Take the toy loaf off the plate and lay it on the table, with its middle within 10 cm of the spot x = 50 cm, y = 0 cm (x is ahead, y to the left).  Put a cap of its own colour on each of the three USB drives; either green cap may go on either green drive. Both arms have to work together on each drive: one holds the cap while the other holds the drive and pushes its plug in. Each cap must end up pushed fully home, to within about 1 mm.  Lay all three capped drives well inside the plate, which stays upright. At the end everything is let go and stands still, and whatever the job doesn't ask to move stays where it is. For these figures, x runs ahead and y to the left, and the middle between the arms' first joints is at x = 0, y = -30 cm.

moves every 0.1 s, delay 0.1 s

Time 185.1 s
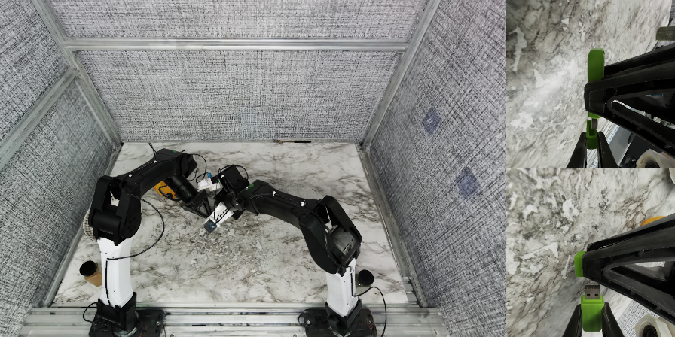C551 R471697370452581533433442546017 L465698359560570461560429464007

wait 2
R500502499
R499502498501500499490
R499502497
R498502497
R499502498
hold
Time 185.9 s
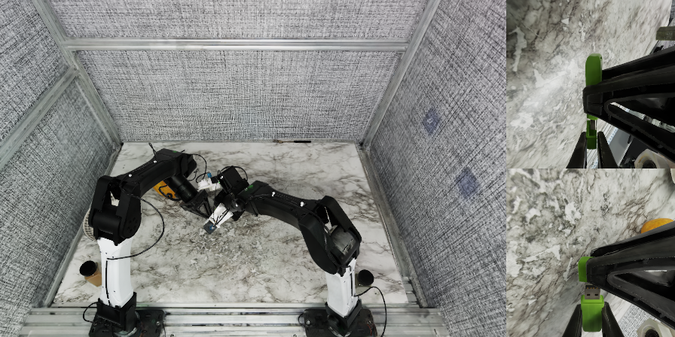C551 R471698369452582532432443546017 L465698359560570461560429464007

hold
hold
R500499502
R499499502
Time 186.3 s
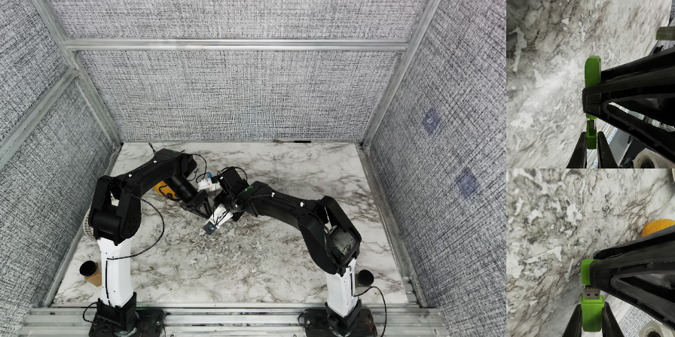C551 R471698368452582532432443546017 L465698359560570461560429464007

R499498502
R499498502
R499498502
R500499501
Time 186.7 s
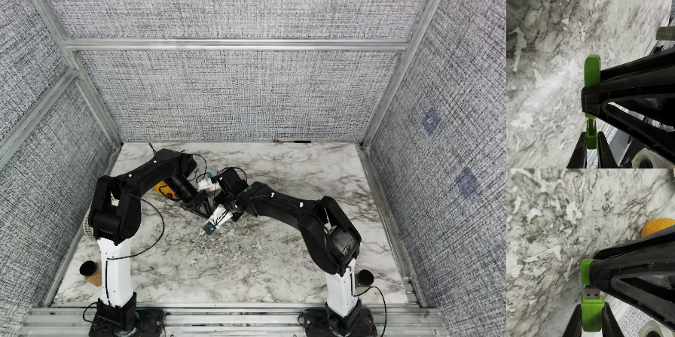C551 R471698369453582533432443546017 L465698359560570461560429464007

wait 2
R500499499
R500499499
R498500497
R497499496
R497499495
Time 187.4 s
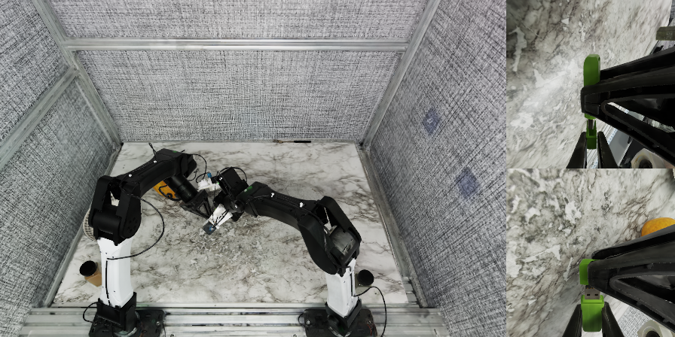C551 R471698369453582533432443545017 L465698359560570461560429464007

R497499495
R499499497
R500498498
R500498498
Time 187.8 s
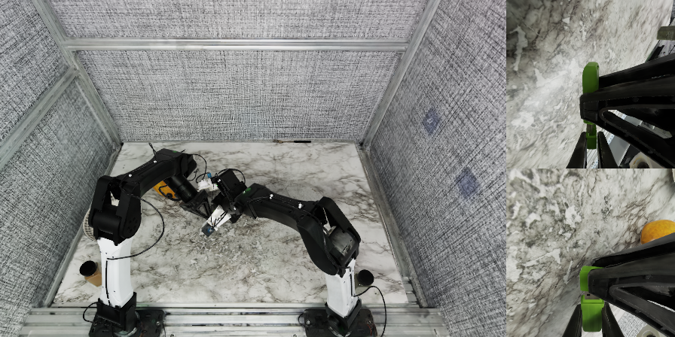C551 R470699368453582533432442545017 L464698359559571461561429464007

R500498498
R500498498
R500498498
R500498498
R500498498
R500498498
R500498498
R500498498
R500498498
R500498498
R500498499
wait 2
R503499503
R505500507
R506500509
R505500508
R504500508
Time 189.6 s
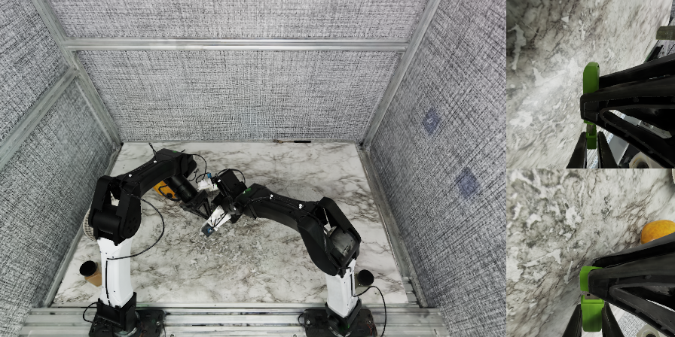C551 R470698367453582533432442546017 L464698359559570461561429464007

R505499509
R503498508
R501497508
R498496506
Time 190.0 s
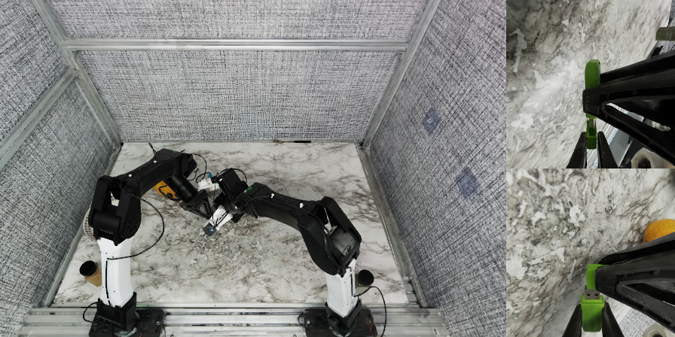C551 R471699367454583532432444547017 L465698359560570461560429464007

R497496505
R496495505
R497495506
R498495507
R498495507
R498495507
R498495507
R498495507
R498495506
R497496505
R498498503
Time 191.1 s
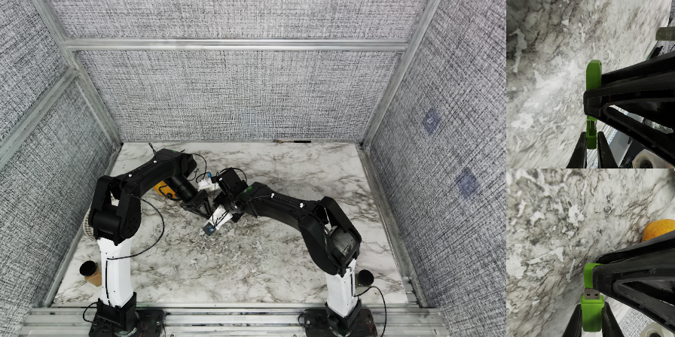C551 R471698368453582532432443546017 L465698359560570461560429464007

R498499503
R499500502
R499501502
hold
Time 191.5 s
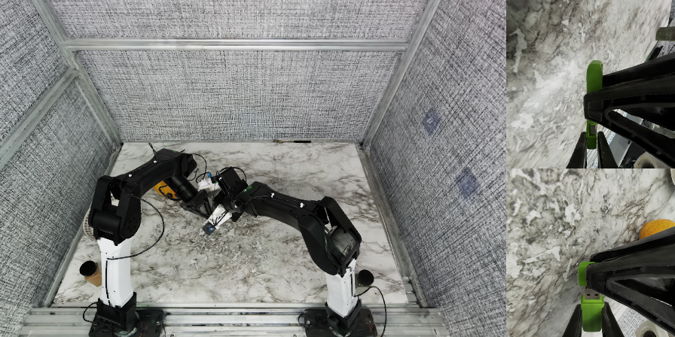C551 R471697368453582533432442545017 L465698359560570461560429464007

R500502500
R500502500
R500502500
R500502500
R500502500
R500503500
R501503500
R501503500
R500503499
R501503499
R501503500
R501502500
R500502499
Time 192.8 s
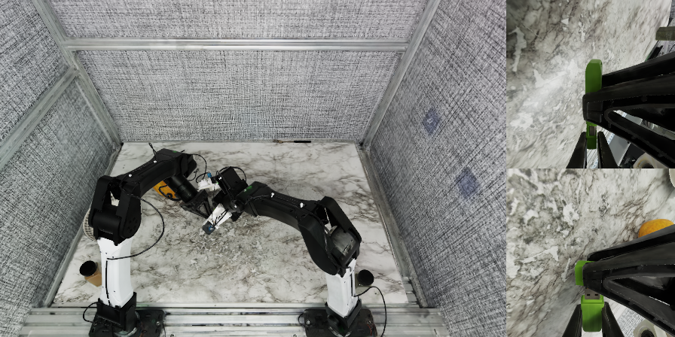C551 R470697368452581533432442545017 L465698359560570461560429464007

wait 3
R502500501
R504500502
R502500500
R500500497500499501490
R499500496
R498500495
R499501495
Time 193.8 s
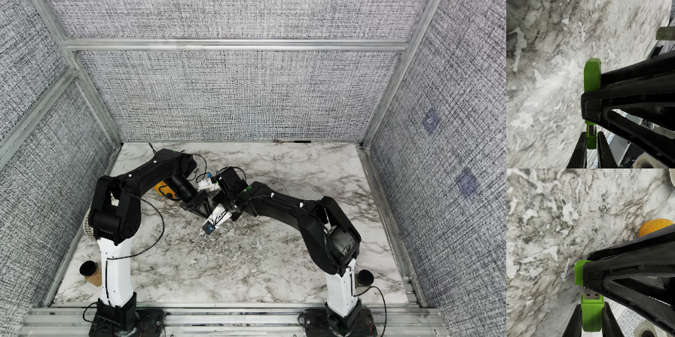C551 R470697369452581533432442545017 L465698359560570461560429464007

R501501495
R502501496
R502502496
R502501496
R502501496
R501500497
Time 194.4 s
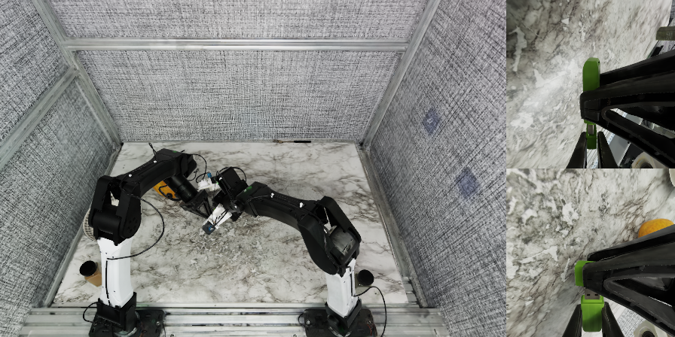C551 R470698369452581533432442545017 L465698359560570461560429464007

R500498498
R499496498
R499496498
R499496499
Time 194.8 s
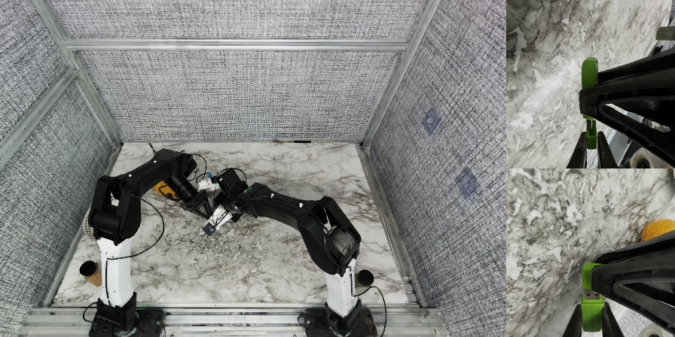C551 R471699368453582533432442545017 L465698359560570461560429464007

R499496499
R499495500
R499496500
R499497500
hold
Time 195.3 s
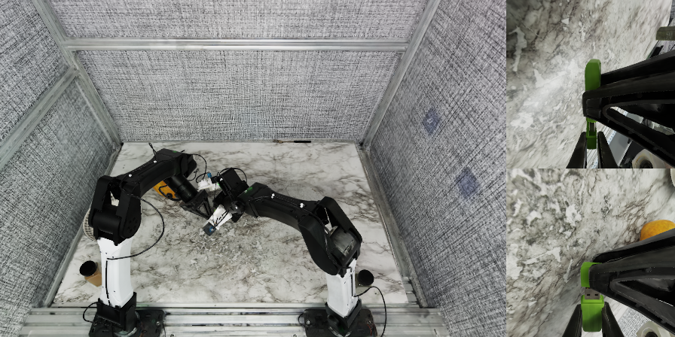C551 R471698368452581533432442545017 L465698359560570461560429464007

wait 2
R502500503
R504500505
R504500505
R503500506
R504500507
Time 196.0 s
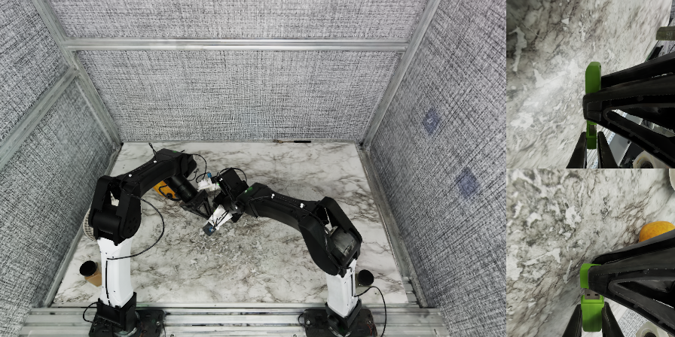C551 R470698368452581532432442545017 L465698359560570461560429464007

R502500505
R500499504
R499500502
R499500502
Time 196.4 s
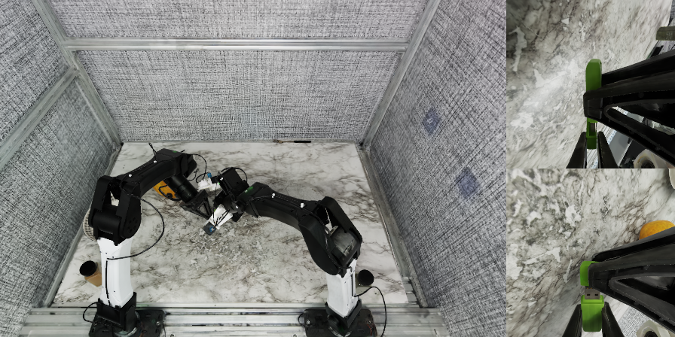C551 R471698368451581532432442545017 L465698359560570461560429464007

R499499502
R500500502
R500500503
R500499503
R500500503
R500500503
R500500503
R500499503
R500499503
R500499503
R501500502
R501502502
R502503501
R501503501
R501503500
R501502499
R501503500
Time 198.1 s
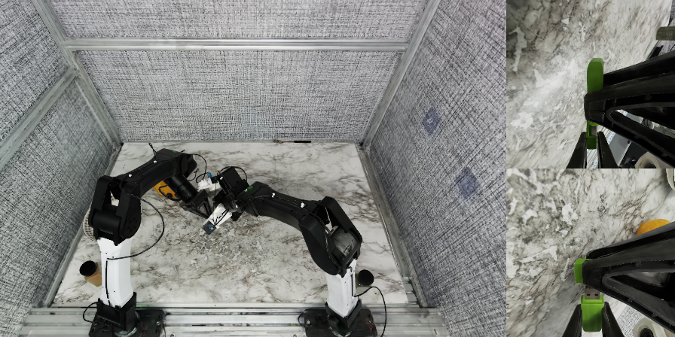C551 R470697369451581533433441544017 L465698359560570461560429464007

R501503500
R500502499
R500502499
R500502499
R501502500
R500502500
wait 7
R501500501
R502501501
R500501499
R498501496
R497501495
R498501495
R498501496
R498501496
R499501497
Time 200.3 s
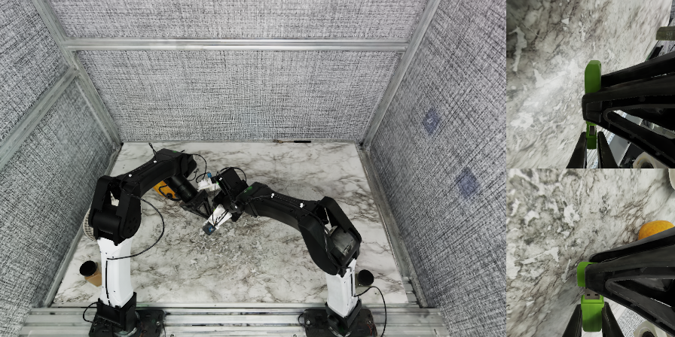C551 R470698368452581533432442544017 L465698359560570461560429464007

R500501498
R500501498
R500501497
R500501498
R500501498
R500501498
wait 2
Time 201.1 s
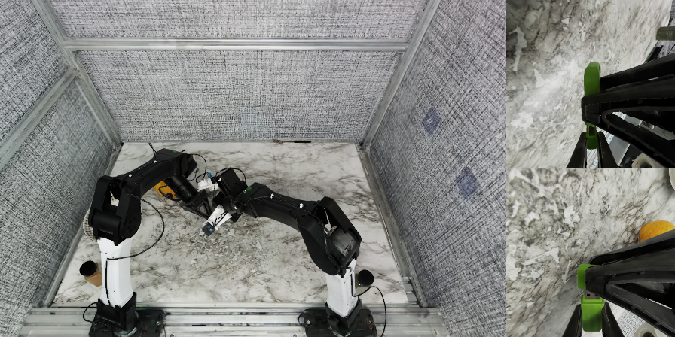C551 R470698368452581533432442544017 L465698359560570461560429464007

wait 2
R500498499
R500498499
R500498499
R499498500
R499497500
R499497500
R499497500
R500497500
R500498500
R500498500
R499498500
R500498500
R502499503
R504500505
R505500507
R504499506
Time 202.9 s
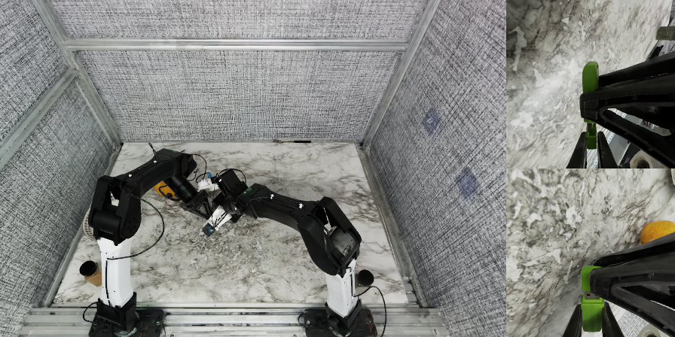C551 R470698368452581533432442545017 L465698359559570461560429464007

R504499507
R503498506
R501497504
R500498503
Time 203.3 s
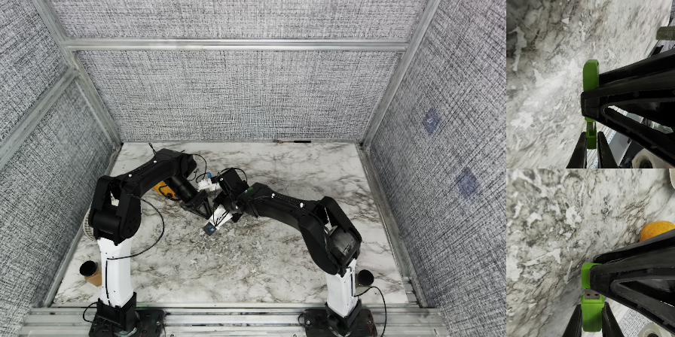C551 R471698368451581532432442545017 L465698359559570461560429464007

R500498503
R500497503
R500497503
R501498503
R501498504
R501498504
R501498504
R502498504
R501498504
R501497504
R501498503
R501500502
R502501501
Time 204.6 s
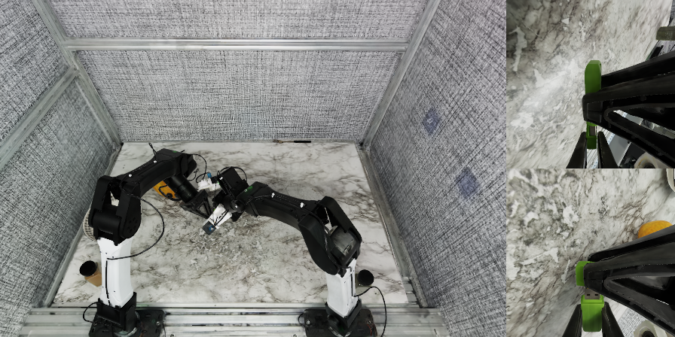C551 R470697368451581532432441545017 L465698359559570461560429464007

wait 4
R500501499
hold
R499501498
R499501498
R498501497
R498501496
R498501496
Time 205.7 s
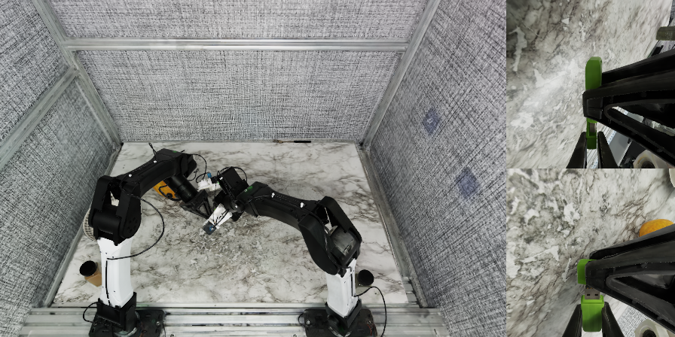C551 R471698369452581533432442545017 L465698359559570461560429464007

R498501496
R499501497
R499500498
R500501498
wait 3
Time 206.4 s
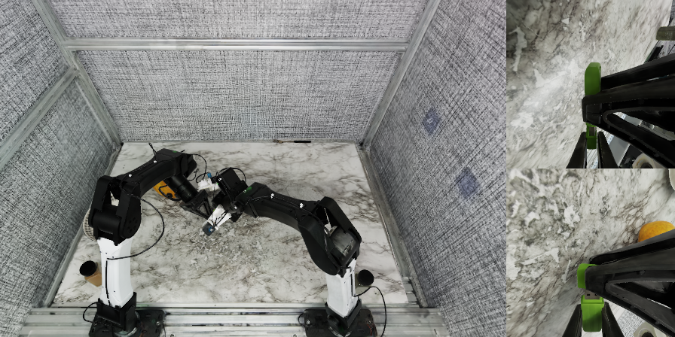C551 R470698368452581533432442544017 L465698359559570461560429464007

hold
hold
hold
hold
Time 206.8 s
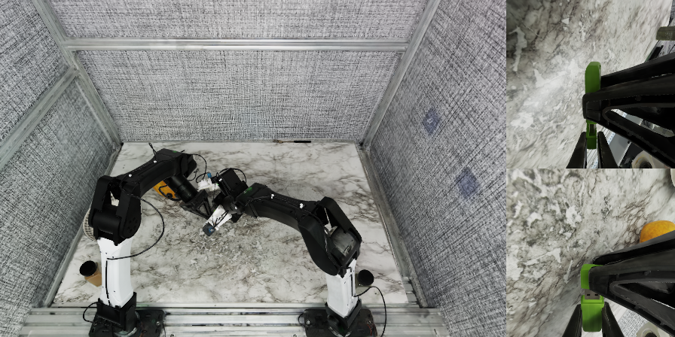C551 R471698368452582533432442545017 L465698359559570461560429464007

R501499504
R502499506
R503498507
R502498507
R503498508
R500498507501499500490
R497497504
R496498502
R496497502
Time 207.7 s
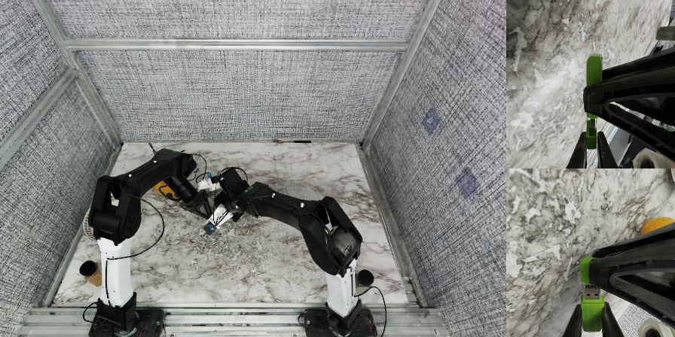C551 R471698369452581533433442545017 L465698359559570461560429464007

R497498503
R497498502
R497498502
R497498502
R497498503
R497498503
R497497503
R498498502
hold
R500503500
R500503500
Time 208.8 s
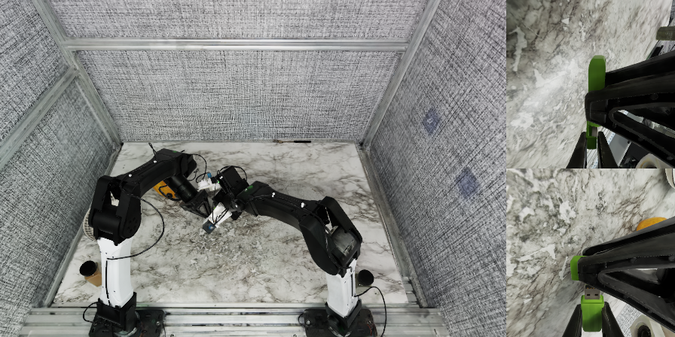C551 R470696369452581534433441544017 L465698359559570461560429464007

R500504500
R501504499
R501505499
R501505499
R501505499
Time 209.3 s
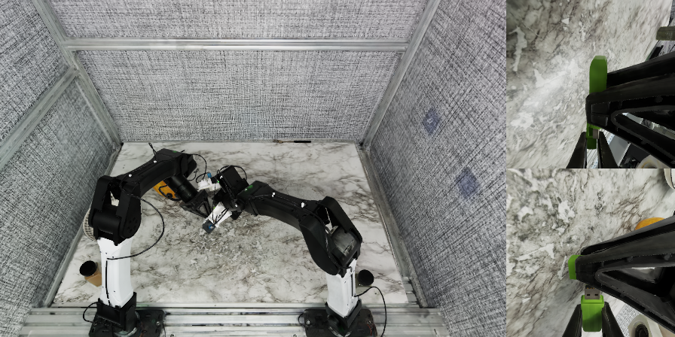C551 R470696369451580534433440544017 L465698359559570461560429464007

R501504500
R501502500
hold
hold
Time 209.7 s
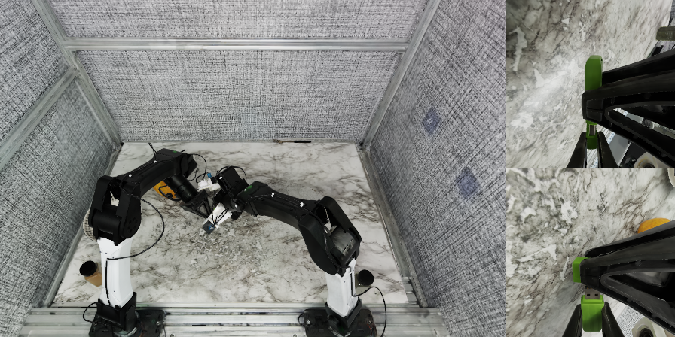C551 R470697369452581534432441544017 L465698359559570461560429464007

hold
R501501501503500503490
R502502502505500508490
R503503502507500510490
R501497501509500513490
R494482503509499513490
